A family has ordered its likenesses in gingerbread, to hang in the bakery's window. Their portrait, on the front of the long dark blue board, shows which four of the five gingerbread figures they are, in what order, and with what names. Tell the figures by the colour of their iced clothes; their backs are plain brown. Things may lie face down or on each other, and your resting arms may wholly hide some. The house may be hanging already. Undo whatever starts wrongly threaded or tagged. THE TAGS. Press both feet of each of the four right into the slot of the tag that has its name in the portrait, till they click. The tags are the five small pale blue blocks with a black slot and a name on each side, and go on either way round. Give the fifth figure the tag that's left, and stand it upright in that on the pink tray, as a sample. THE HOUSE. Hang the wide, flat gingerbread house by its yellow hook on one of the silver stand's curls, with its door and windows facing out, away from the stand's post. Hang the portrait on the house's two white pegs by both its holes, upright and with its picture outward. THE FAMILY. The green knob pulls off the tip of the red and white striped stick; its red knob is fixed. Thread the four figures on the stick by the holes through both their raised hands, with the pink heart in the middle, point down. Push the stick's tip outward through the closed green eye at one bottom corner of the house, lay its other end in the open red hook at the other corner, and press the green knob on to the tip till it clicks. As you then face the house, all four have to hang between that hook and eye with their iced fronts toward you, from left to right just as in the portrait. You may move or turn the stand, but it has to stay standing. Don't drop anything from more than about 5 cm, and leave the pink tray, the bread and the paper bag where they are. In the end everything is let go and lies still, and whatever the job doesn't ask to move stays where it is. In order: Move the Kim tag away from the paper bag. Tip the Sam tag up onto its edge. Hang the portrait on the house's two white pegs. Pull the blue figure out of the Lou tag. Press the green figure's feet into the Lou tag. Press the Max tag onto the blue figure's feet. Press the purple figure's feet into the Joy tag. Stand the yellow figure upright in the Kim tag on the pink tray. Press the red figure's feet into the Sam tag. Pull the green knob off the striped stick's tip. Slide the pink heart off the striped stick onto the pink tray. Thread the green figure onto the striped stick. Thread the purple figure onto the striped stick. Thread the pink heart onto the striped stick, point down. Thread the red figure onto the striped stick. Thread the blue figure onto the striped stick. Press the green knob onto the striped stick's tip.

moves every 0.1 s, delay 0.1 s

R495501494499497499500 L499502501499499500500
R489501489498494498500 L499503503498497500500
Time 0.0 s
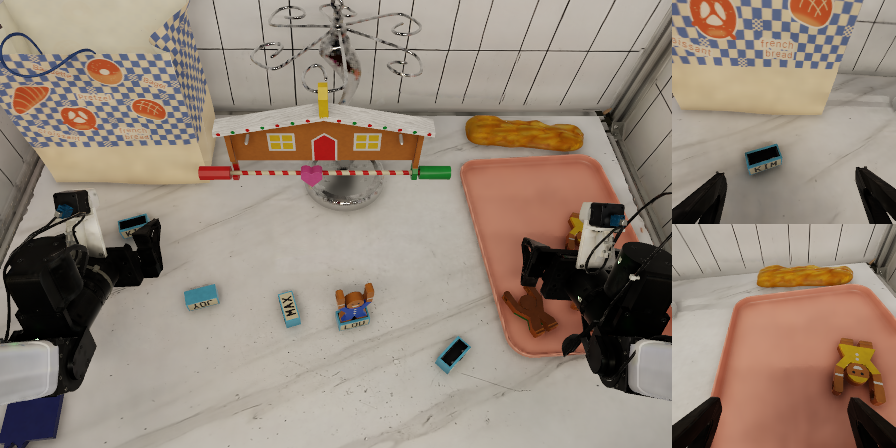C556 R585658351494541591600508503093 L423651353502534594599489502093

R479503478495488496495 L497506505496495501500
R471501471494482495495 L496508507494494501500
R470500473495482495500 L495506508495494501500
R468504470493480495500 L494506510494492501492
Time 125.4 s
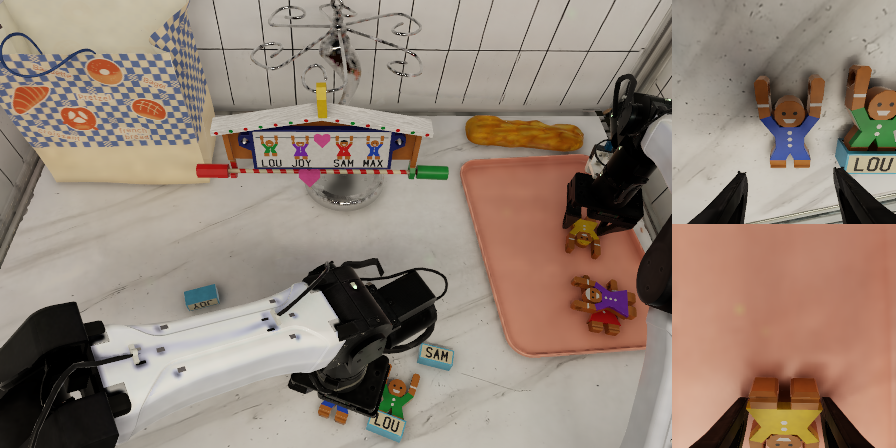C556 R608676369499600503597502476049 L504666296498600499595502468062

R500500500500500500460
R500500500500500500460
R500500500500500500460
R500491500 L501511500
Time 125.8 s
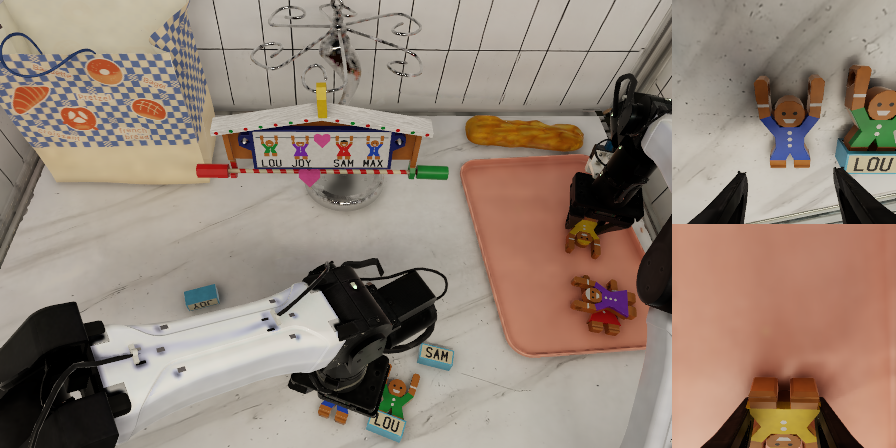C556 R608676369499600503597502476044 L504666296498600499595501468062

R500482500500501500490 L502522501
R499479498500508500490 L502533501
R499481497500515500490 L499543499
R497488494499522501490 L496537498499501503500
R496493493499526501490 L497526498
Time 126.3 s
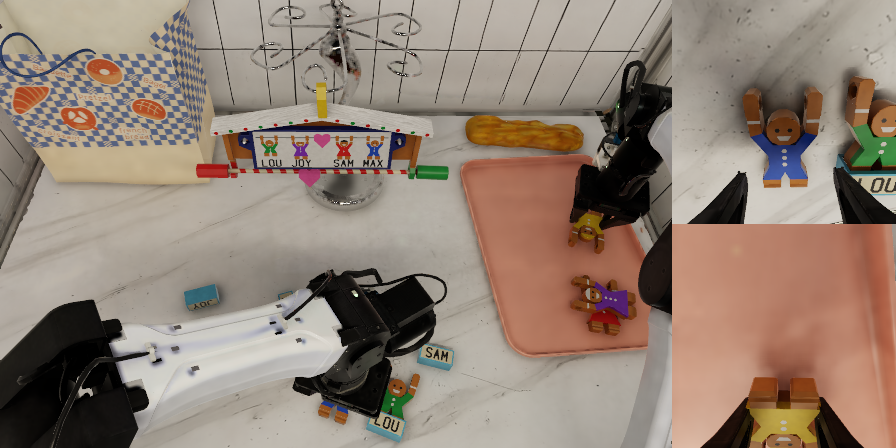C556 R608671369499600503595502469044 L506671297500600500595500468062

R496497493499529501490 L498515499
R495499492499530501490 L497512499
R496499495500531501490 L495512497
R496499496501531500490 L494512496498500503500
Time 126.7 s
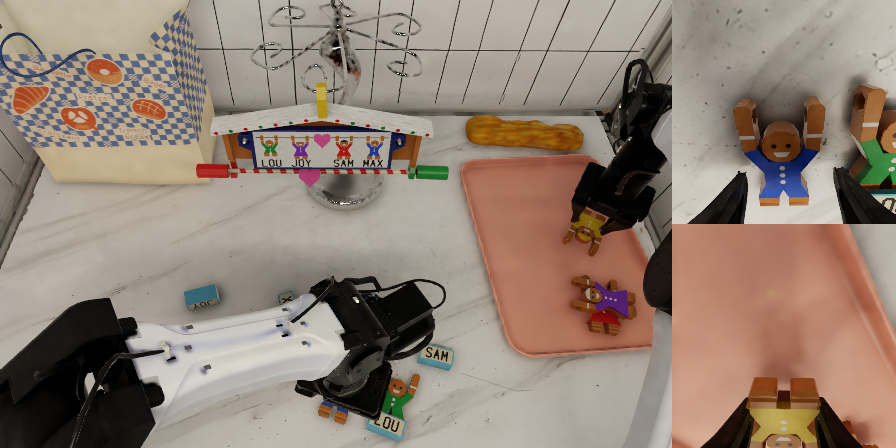C556 R607670366499600501582501442044 L506674298501600501595500468062

R497499498501531500490 L494511496498500503500
R497499498501531500490 L496509497
R497499499502531500490 L498505498
R496499497501531500490
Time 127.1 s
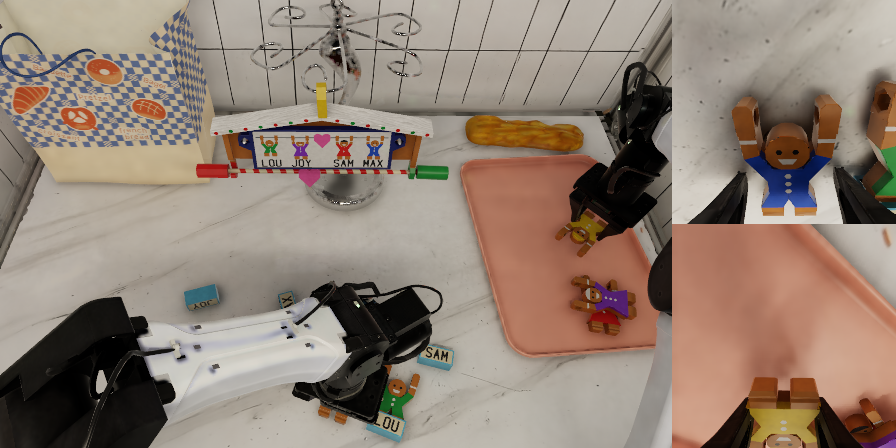C556 R606669364500600501565501424044 L505676297498600499595501468062

R496499498501531500490
R496498499502531500490
R497499498501531501490
R497500496501531501490
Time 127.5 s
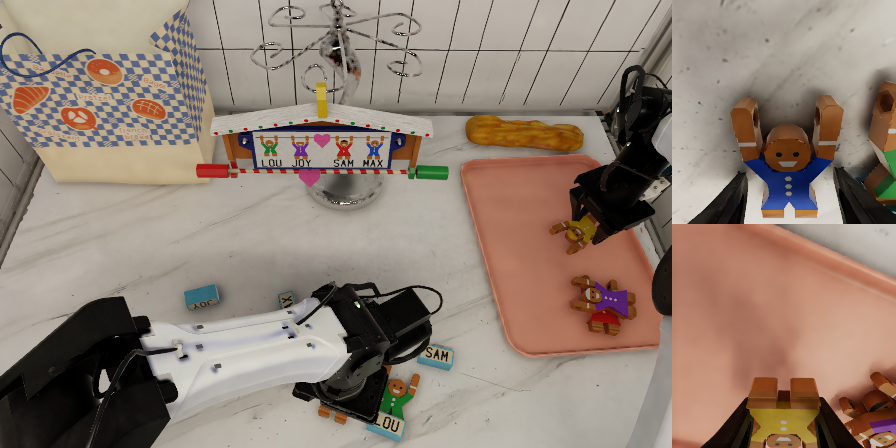C556 R605668362501600501540501409044 L505677297498600499595502468062

R497501498501531501490
R497502496501530500490
R498508499501524500490
R498514500501518500490
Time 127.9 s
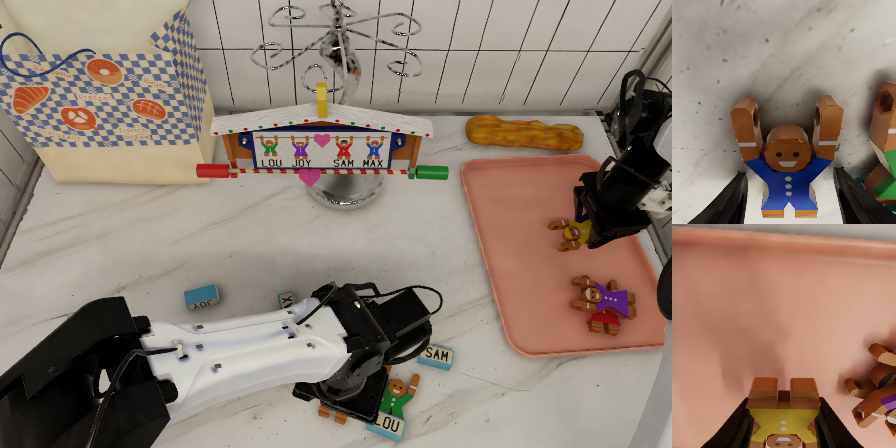C556 R604668360501600501510501401044 L505677297498600499595502468062

R500514503501511500490
R500514503501507500490
R500513504501504500490
R500515503
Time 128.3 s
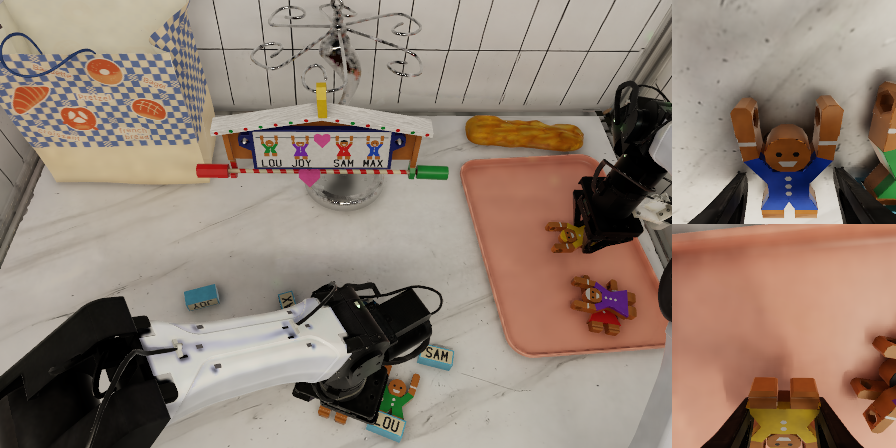C556 R604671360501600501502501400044 L505677297498600499595502468062

R500515502
R500515502
R500516501
R500517501
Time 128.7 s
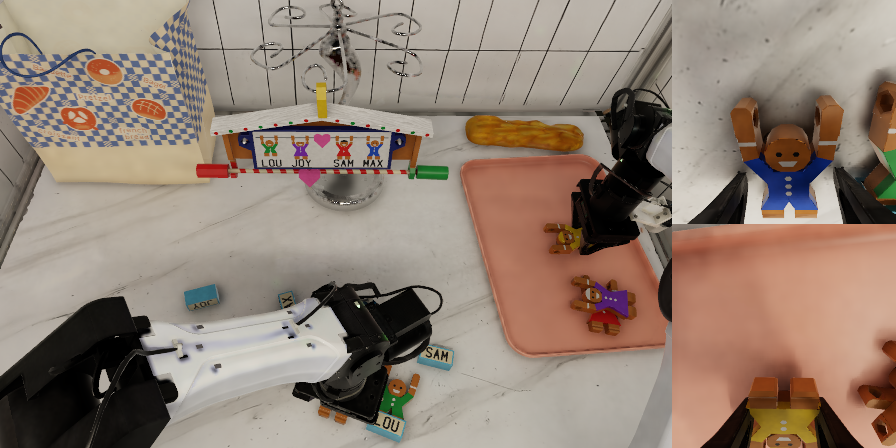C556 R604673360501600503501503400044 L505677297498600499595502468062

R500515500
R499514500
R499513499
R500512499
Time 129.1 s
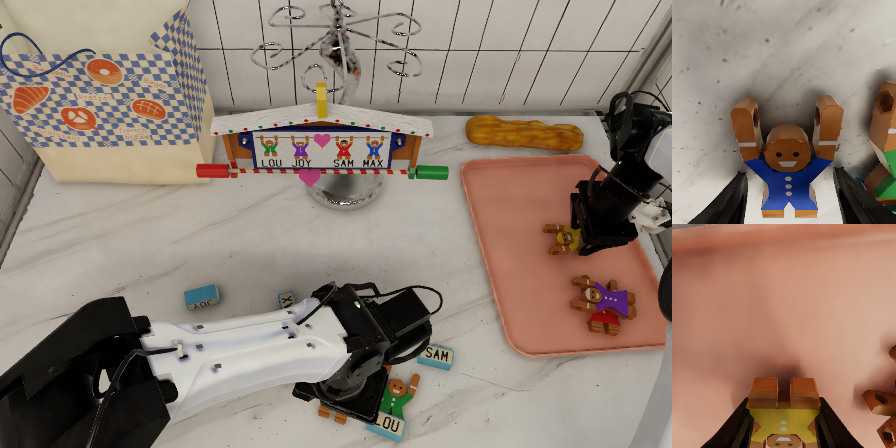C556 R604673361501600503501503400044 L505677297498600499595502468062

R499512499
R499512499
R499512499
R499511498
R499510498
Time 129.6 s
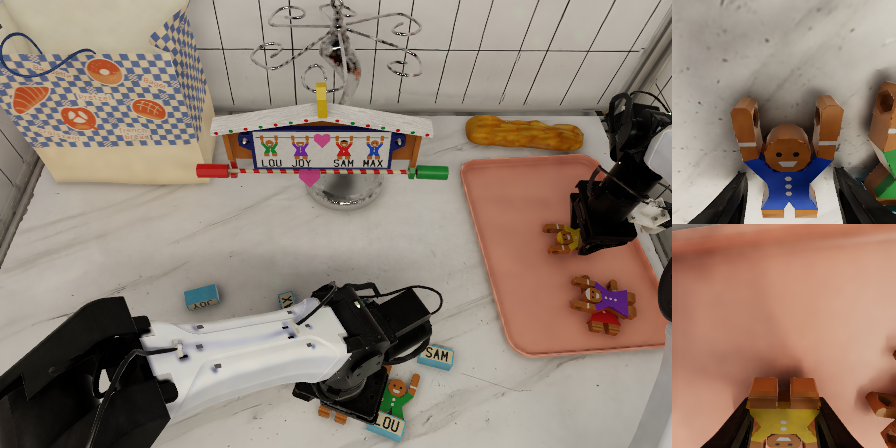C556 R604675361501600503500503400044 L505677297498600499595502468062

R499507498
R500503499
hold
hold
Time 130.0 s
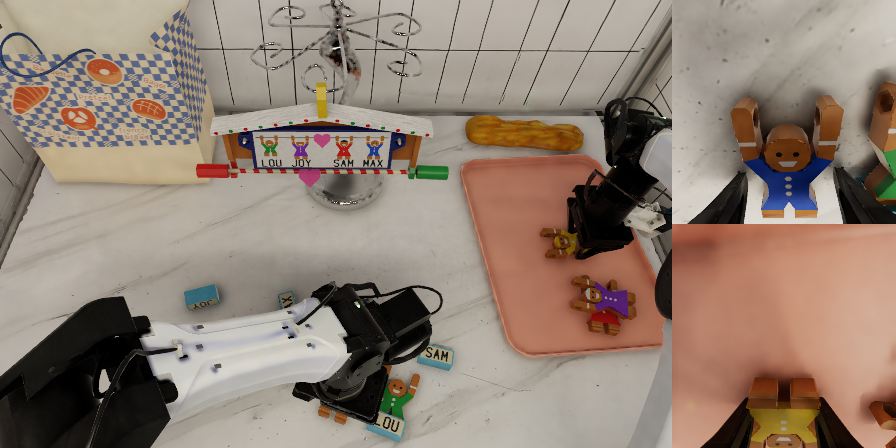C556 R604676360501600501500501400044 L505677297498600499595502468062

hold
R500500500500500500520 L500500500500500500460
R500500500500500500520 L500500500500500500460
R500500500500500500519 L500500500500500500460
L500500500500500500468
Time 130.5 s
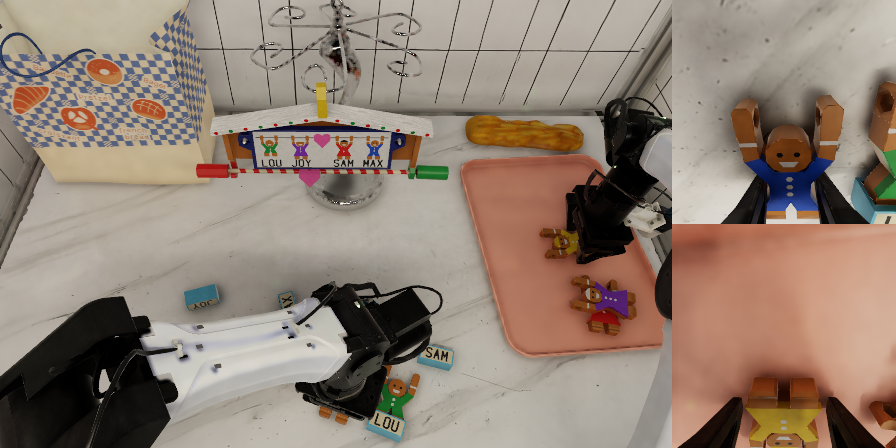C556 R604676360501600502500502400063 L505677297498600499595502468033

L500500500500500500468
L500500500500500500468
R500494500 L500496500
R500489500 L500492500
R500477499 L498482500
R500466500 L497473501
R496462497501496500500 L487464505502500498490
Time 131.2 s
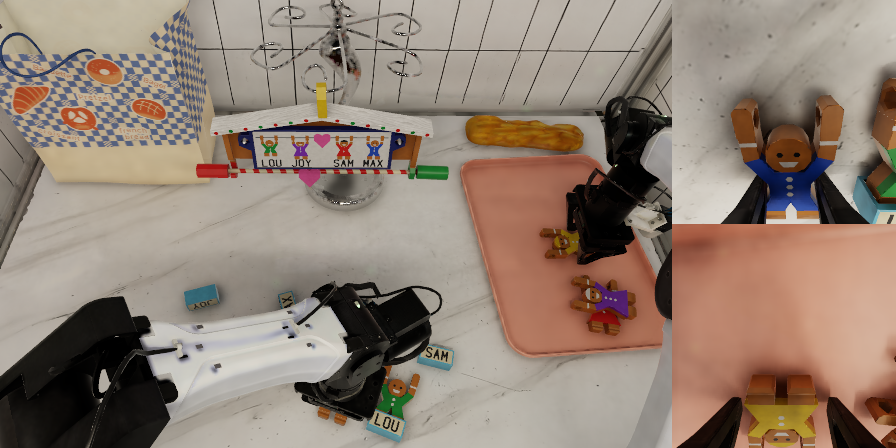C556 R604675360500600501500501400063 L504676296496600498595503468033

R492463492501493500500 L480457510505500496490
R492471489501493500500 L482464510505500496490
R488474486502489500500 L473472510505500497490
R485479483503486500500 L467480510506501499490
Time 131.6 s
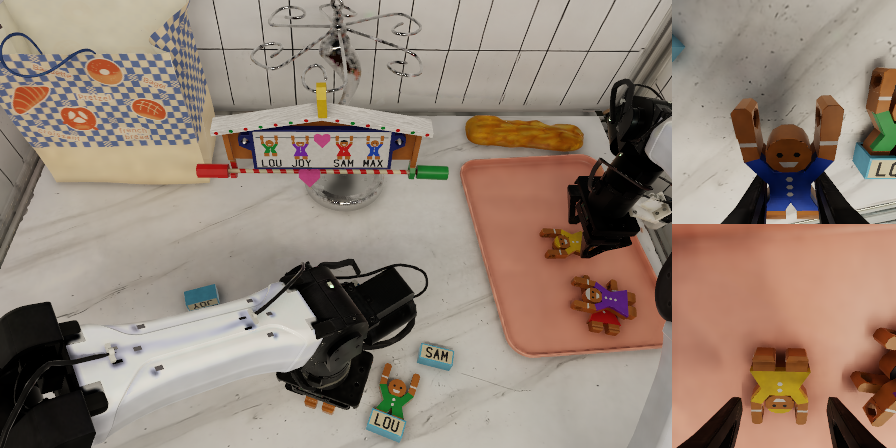C556 R602670359500600500504500400063 L500666298500600501595500469033

R482482481503483500500 L459480511507501499490
R481483485505481500500 L460474516509501497490
R482482489507480500500 L462472517510502497490
R483483490508480500500 L462474517509502497490
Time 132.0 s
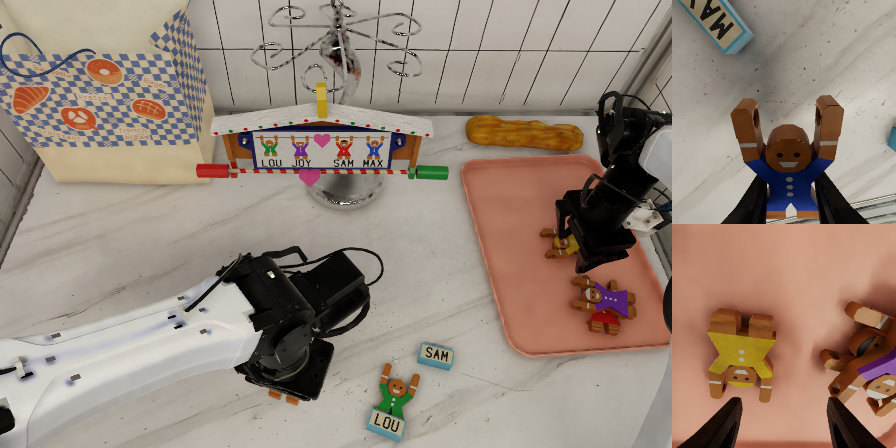C556 R595669350498600497521498402063 L486660301502600506595500470033

R484484492508480500500 L460477516509503498490
R483484493508480500500 L459477515509503499490
R483485494508480500500 L460477514509503499490
R482485494507480501500 L460476514509504499490
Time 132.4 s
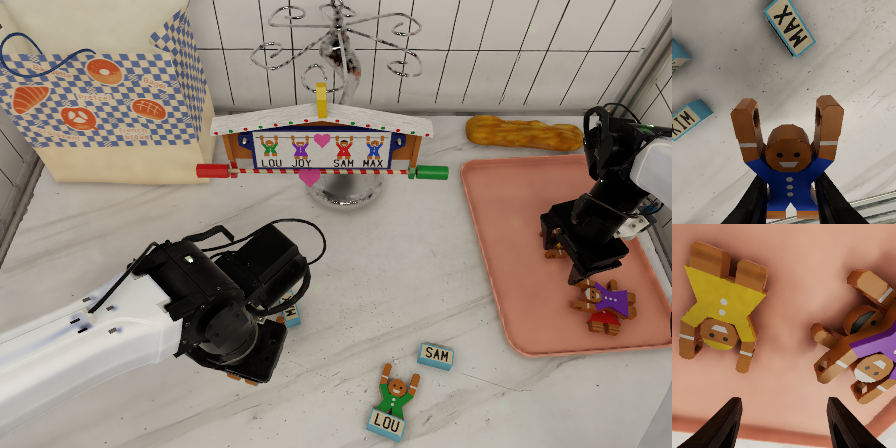C556 R590668346498600499537500407063 L475655305504599511596500471033

R482485495507480501500 L460477514509504498490
R482486496508480501500 L460477513509504499490
R482486497508480501500 L461477513508504499490
R481486498508480501500 L462478512508505498490
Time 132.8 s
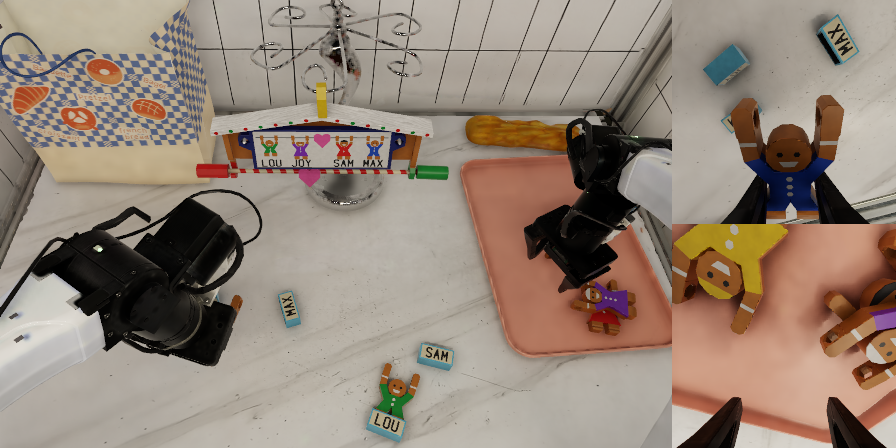C556 R583668341496600500555502417063 L459648309505598519596501472033

R482486500508480501500 L463479511508505498490
R478487499508477501500 L468480510508505497490
R475487499508475501500 L474481509507506497490
R472486499509472501500 L486486506505506498490
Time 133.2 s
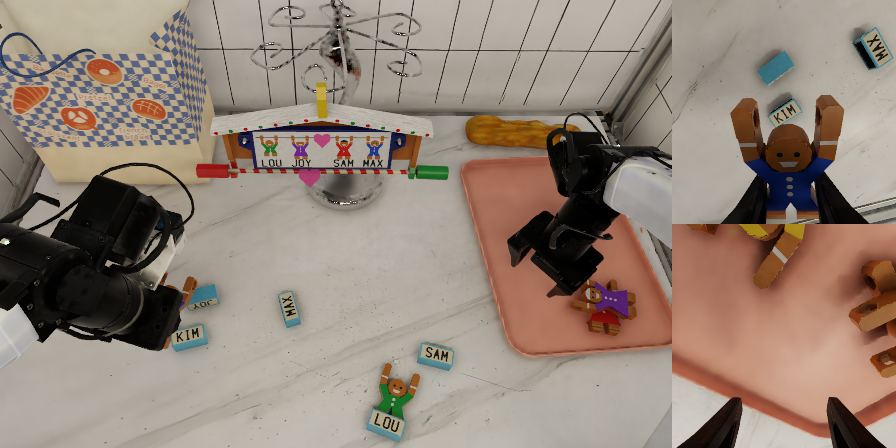C556 R577668340495600501569505428063 L447643312505597524596501473033

R471486499509472502500 L496490505504506498490
R472486499509472502500 L503490504504505498490
R472487499509472502500 L504490505505504498490
R472488499509471503500 L504490506505502498490
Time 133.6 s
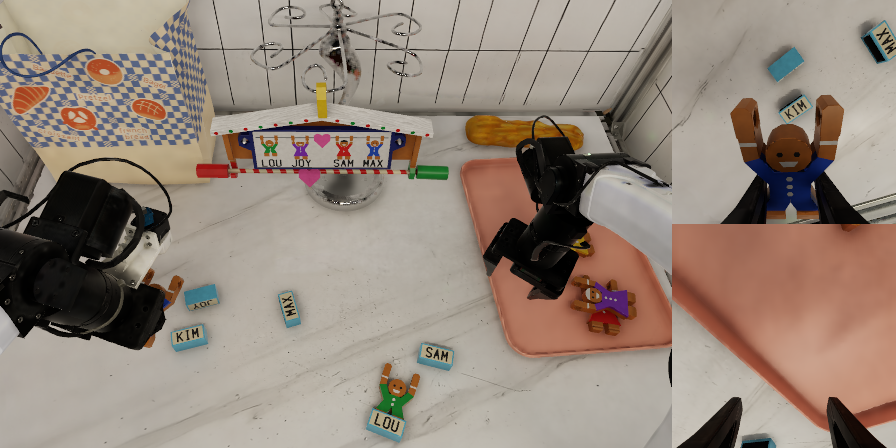C556 R567668337493600503586508449063 L444643311506597523595501470033

R471488499509471503500 L504490506505502498490
R470487500509471503500 L503490506505501498490
R470486499509471503500 L503491506504501498490
R470486499509471503500 L502493506504500498490
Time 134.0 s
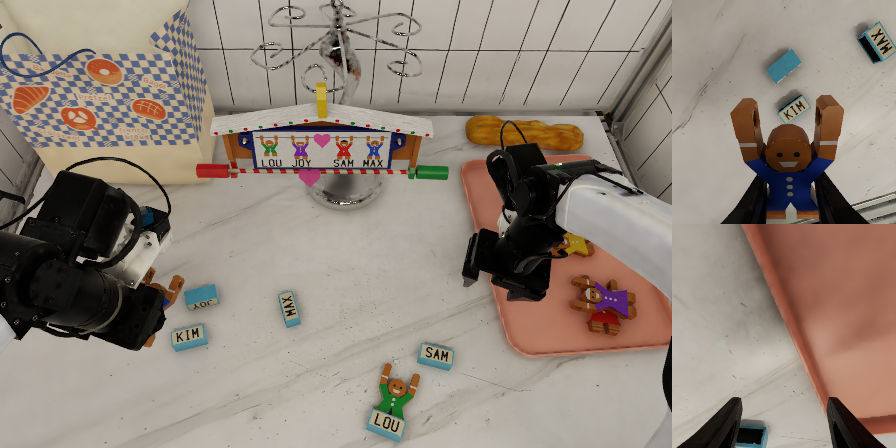C556 R557668334490599503597511479063 L445641312508596525595501468033

R470487498509471504500 L502496505
R470487498508471504500 L501499503
R469487498508471504500
R469487498508472504500
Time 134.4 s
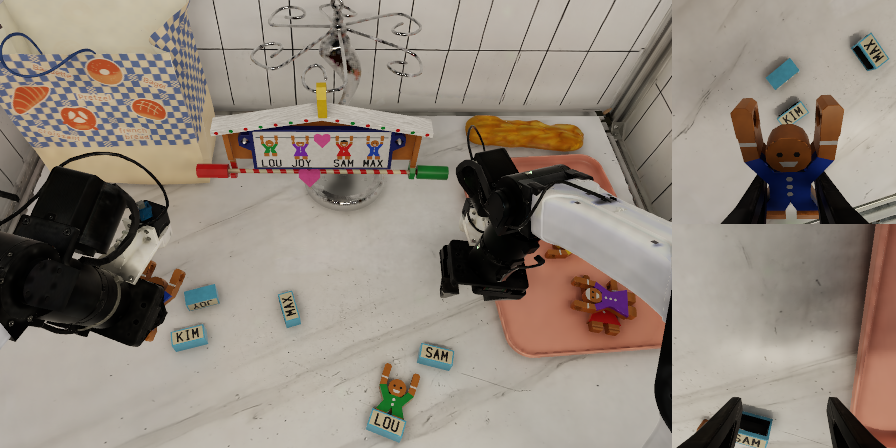C556 R547668332487599503599513507063 L445640313509596528595501468033

R468487499509472504500
R468487499509472505500
R468487500508471505500
R468488500508471505500
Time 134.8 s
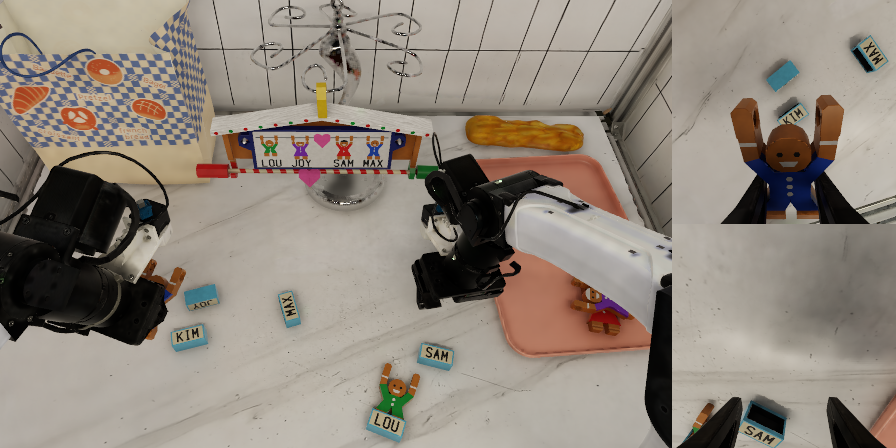C556 R538667329484599502593514534063 L445640313509596528595501468033

R467488500508471505500
R466488501507471505500
R465489501507471505500
R466491501506471505500
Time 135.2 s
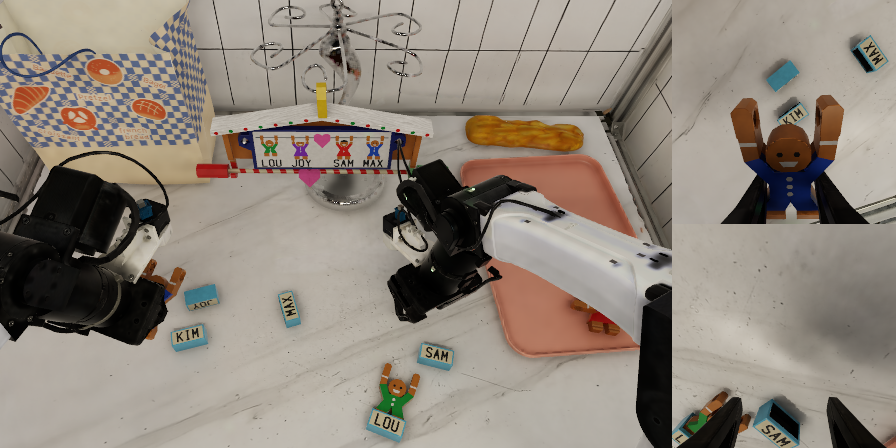C556 R529666326481598502580514559063 L445640313509596528595501468033

R466493499506471504500
R466493499506471505500
R466492498505471505500
R466491498505471505500
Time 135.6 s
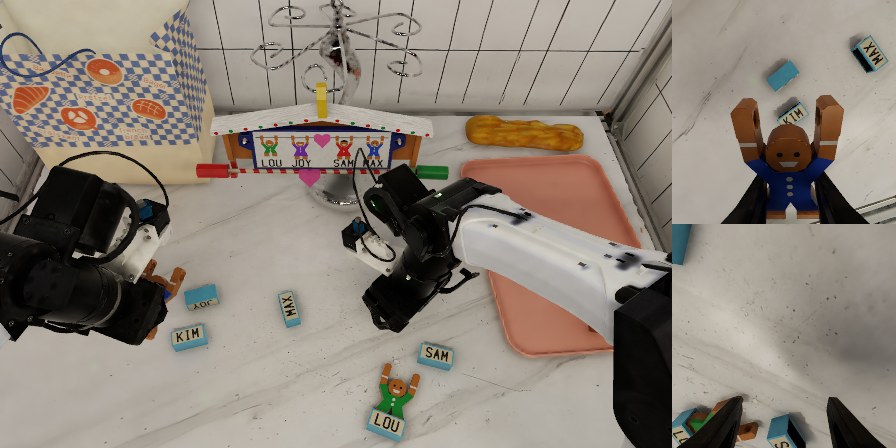C556 R519666324479598499560513579063 L445640313509596528595501468033

R465491498505471505500
R466492497505471505500
R467493496504471504500
R468493498504471504500
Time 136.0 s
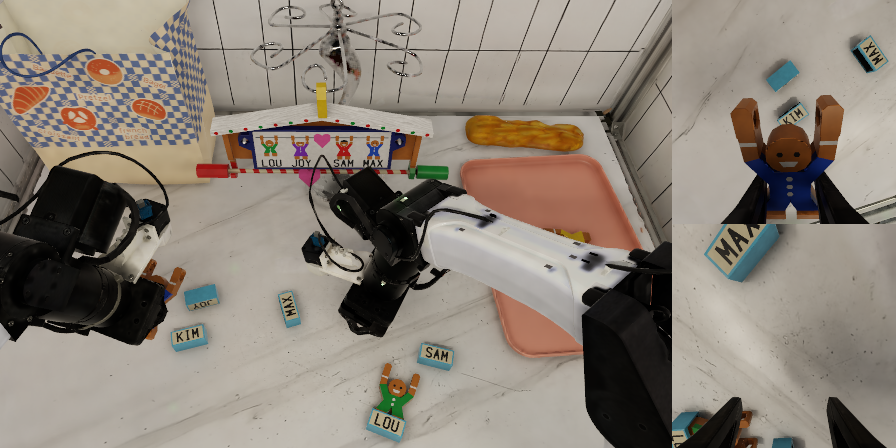C556 R511666323477597498539511591063 L445640313509596528595501468033

R467492501504471504500
R468492503504470505500
R468492505504470505500
R468492506503470505505
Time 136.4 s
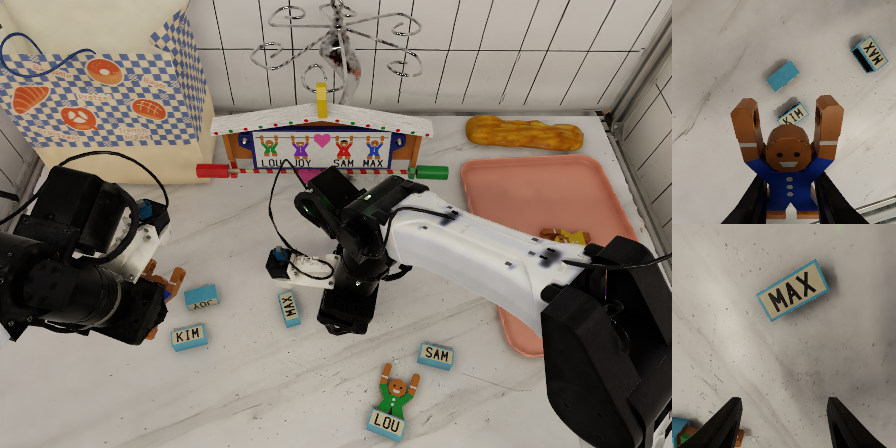C556 R500666324476597496509507599063 L445640313509596528595501468033

R470492507503472505505
R478493504502478504500
R483493502501481503500
R485493501500483503500
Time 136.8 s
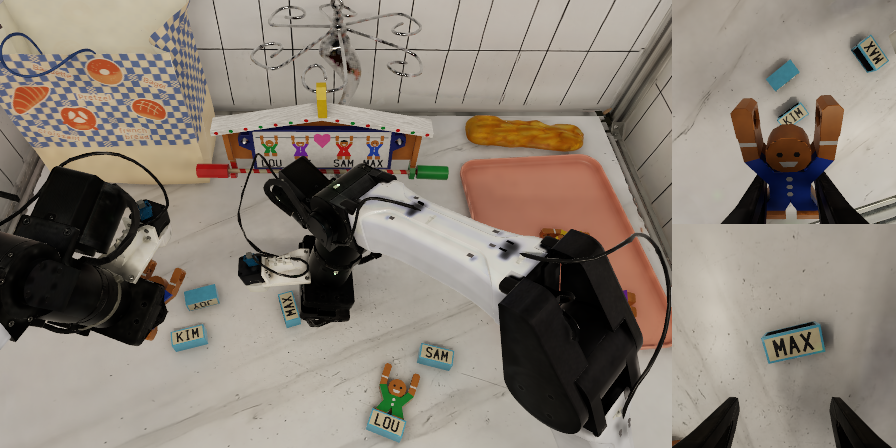C556 R493666326475597494489503599068 L445640313509596528595501468033

R484493502500484504500
R486494501500486504500
R489494499500488503500
R489494499500489503500
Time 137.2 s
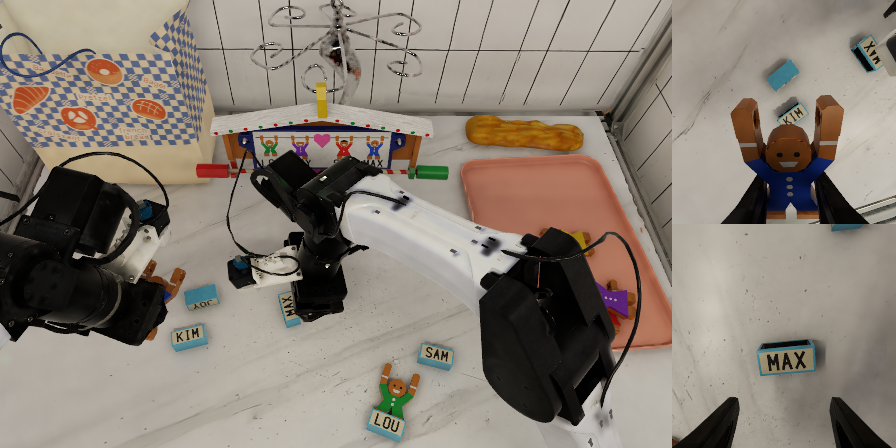C556 R489666328475596492475501597068 L445640313509596528595501468033

R488494500500489503500
R488494500500489503500
R489494500499491503500
R493494498499493503500
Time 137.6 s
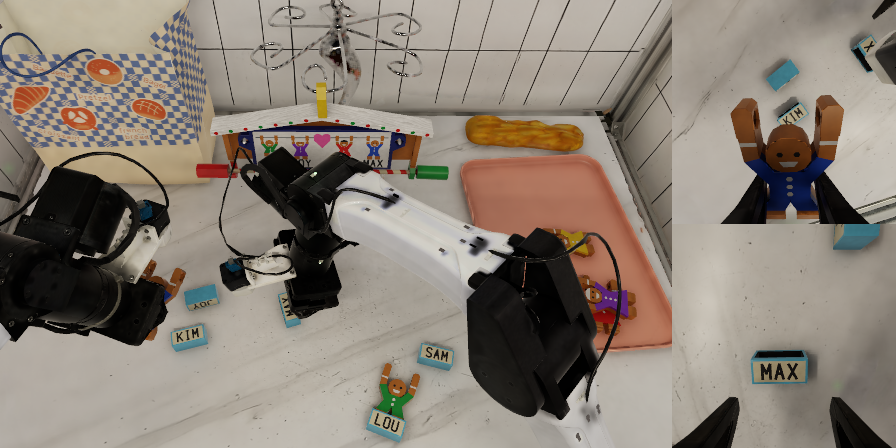C556 R486666329475596492467500594068 L445640313509596528595501468033

R495494497498495502500
R497494496498497502500
R496494496498497502500
R496494497498498503500
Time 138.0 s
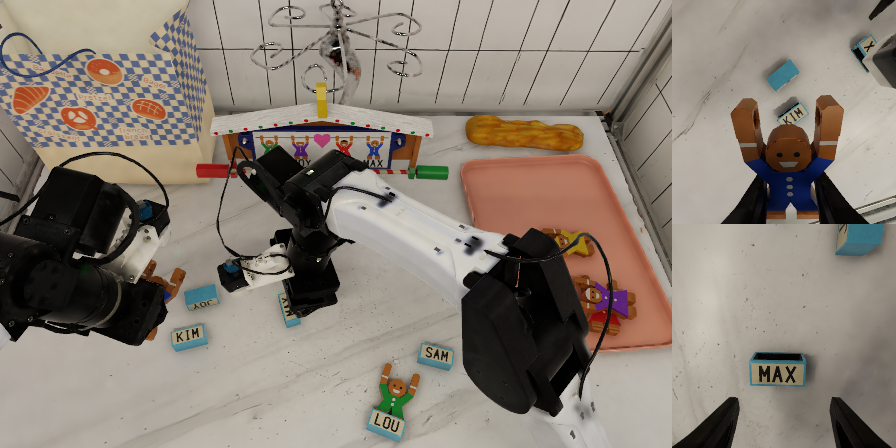C556 R486666329475596491465500594068 L445640313509596528595500468033

R496494497498498503500
R496495498499498502500
R497496499
R499498499
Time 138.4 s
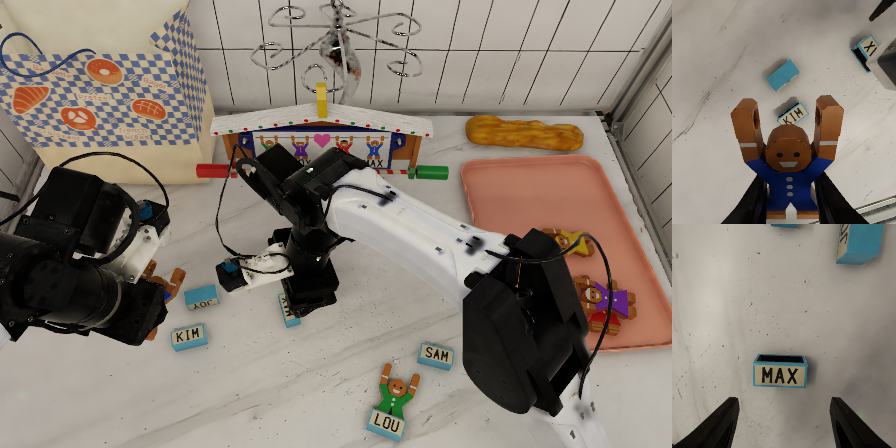C556 R485664329473596489463500593068 L445640313509596528595500468033

hold
R501502499
hold
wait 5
R498510498500502500500
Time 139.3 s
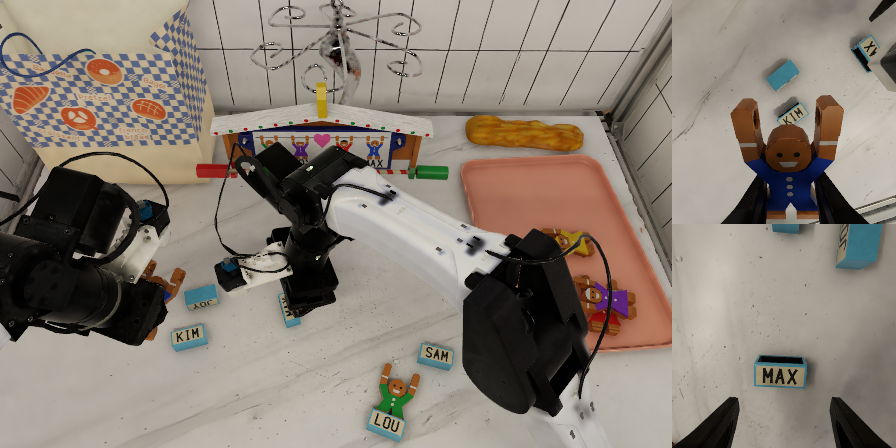C556 R485664328473596489463501593068 L445640313509596528595500468033

R497517497
R495519497501503500500
R493510502502503502500
R493506505503503502500
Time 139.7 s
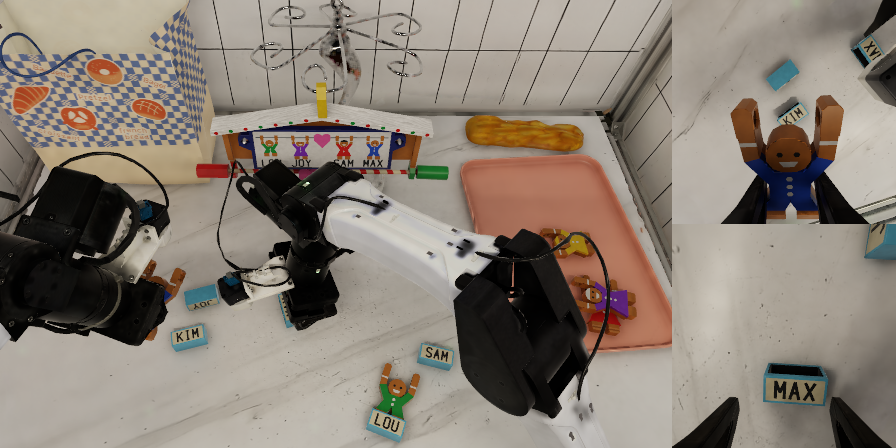C556 R485670325476596486463504593068 L445640313509596528595500468033

R494506507503503502500
R496509505502503501500
R496510504501503501500
R496510503501503501500
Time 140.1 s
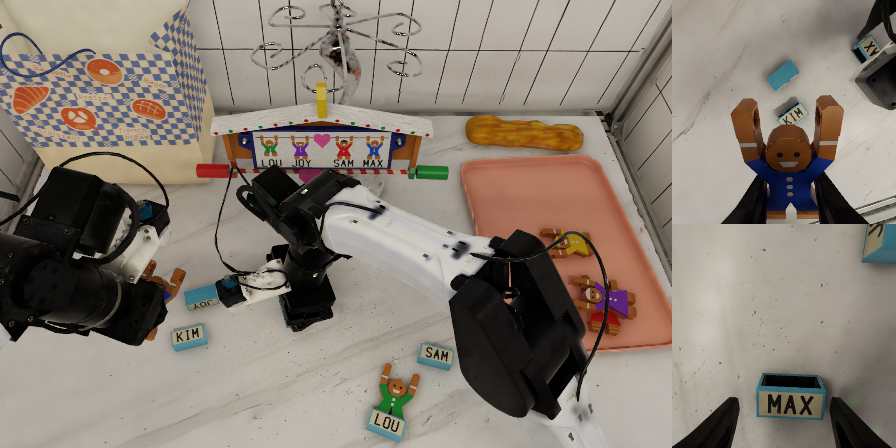C556 R484672326474596488464502593068 L445640313509596528595500468033

R496510503501503501500
R496509503
R497506503
R497503503
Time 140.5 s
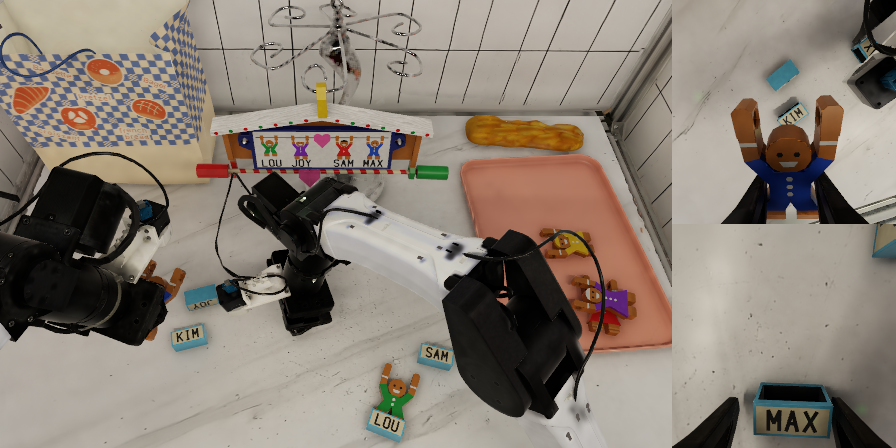C556 R484675326474596488465502593068 L445640313509596528595500468033

R498501503
R498500503
R498500503
R498500503
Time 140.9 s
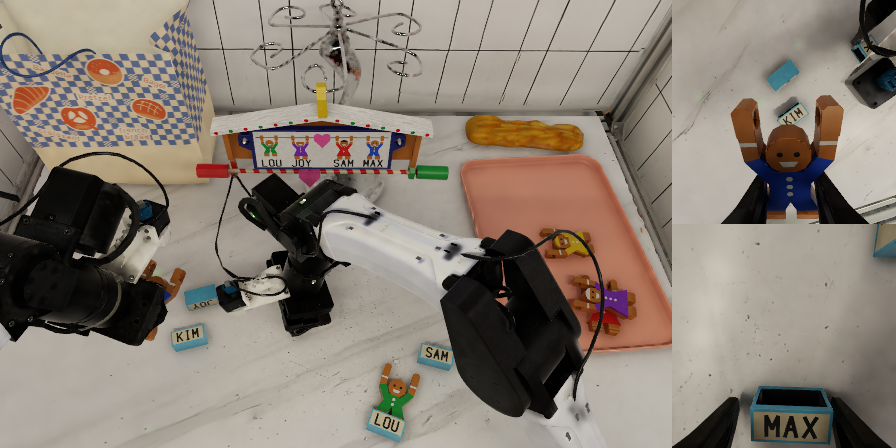C556 R483675326474596488465502594068 L445640313509596528595500468033

R499500502
R499500502
hold
hold
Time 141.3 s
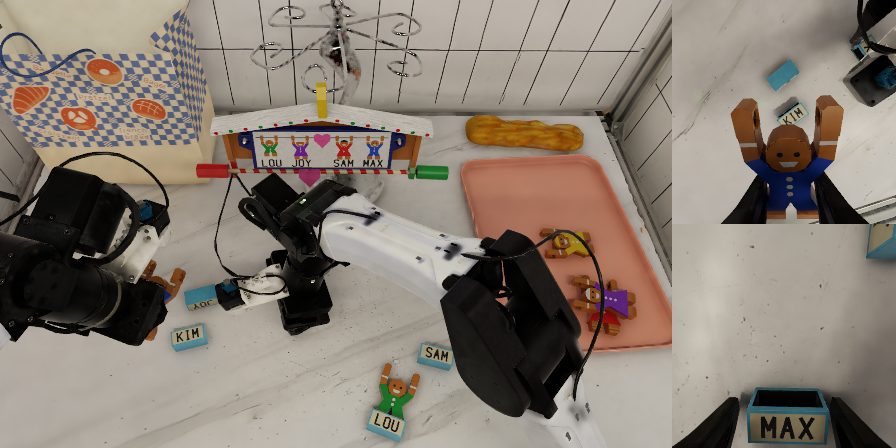C556 R483675326473596489466501594068 L445640313509596528595500468033

hold
R501500501501500499460
R500500501501500499460
R500500501501500499460
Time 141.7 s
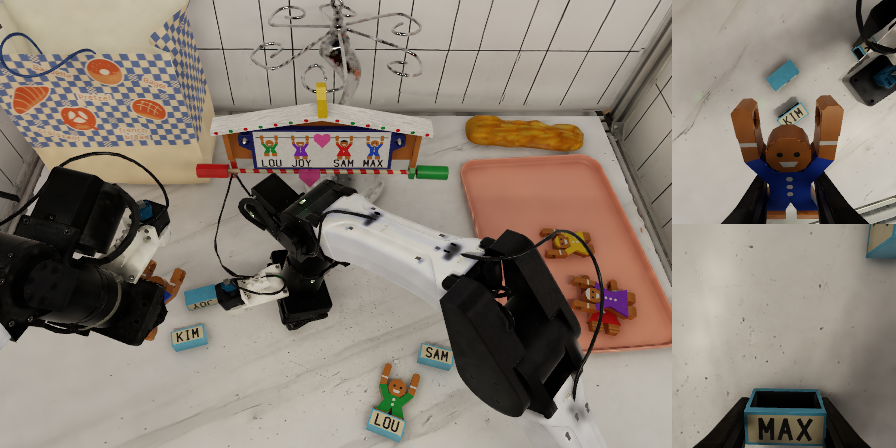C556 R483675326473596489466501594047 L445640313509596528595500468033

R501500501501500500460
R501500501501500500460
R501500501501500500460
R501493501
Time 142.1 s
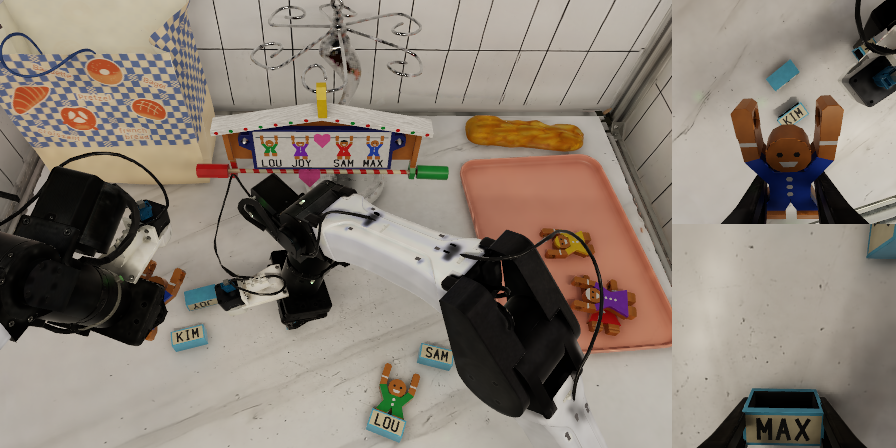C556 R483675326473596489466501594047 L445640313509596528595500468033

R501487501
R502475499499501501490
R502463498497503502490
R505460494492508505490 L504499500499500497490
R508461489487512508490 L508499501498499494490
R510463483482515511490 L518497502496499487490
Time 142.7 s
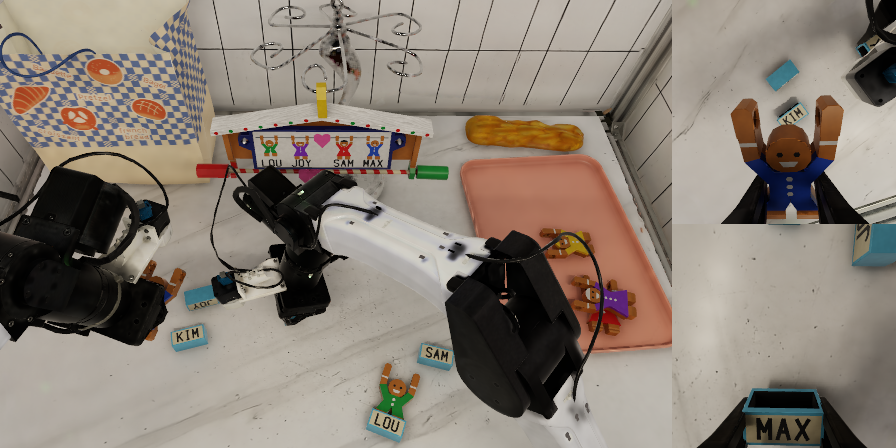C556 R483671326473595488469504595047 L446640313510596528595500468033

R512463483480517513490 L526496503495498481490
R511462483479518515490 L534494505494497476490
R508462482479518515490 L538491508495497473490
R506462481479518516490 L541489510495497471490
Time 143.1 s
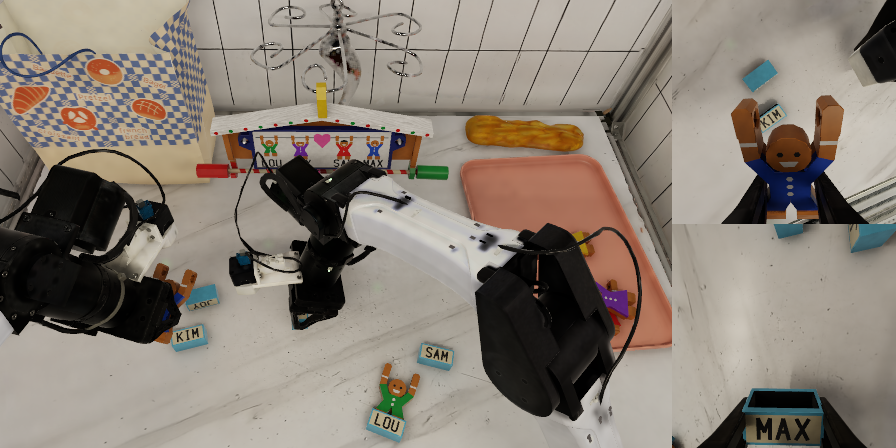C556 R488665321462589475487522597047 L452640312526594522594480473033

R503461483480518517490 L542487511496496470490
R503461484480518518490 L542487511496496470490
R502460486481518518490 L542487510495497470490
R502460487481518518490 L541490509494497470490
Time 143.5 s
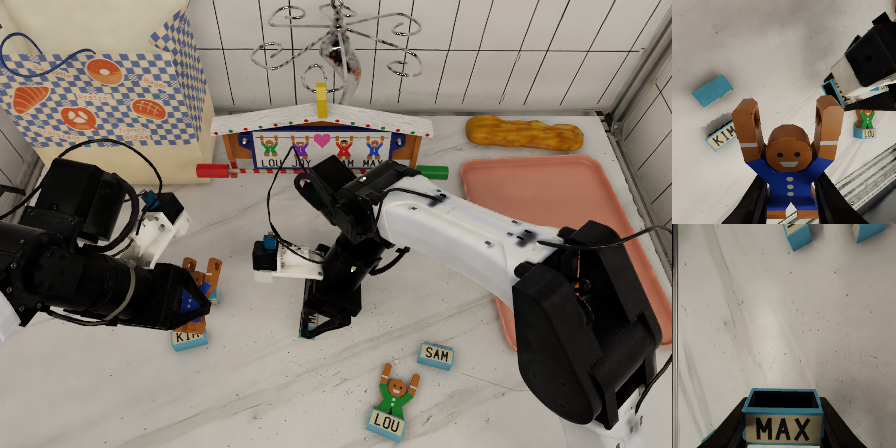C556 R491661316451580467500538592047 L461638314546586520588458478033

R502459487481518518490 L541492508493497470490
R502459488481518518490 L541491508494497469490
R503459488481518519490 L542488509494498469490
R503459489482518519490 L542486509495498469490
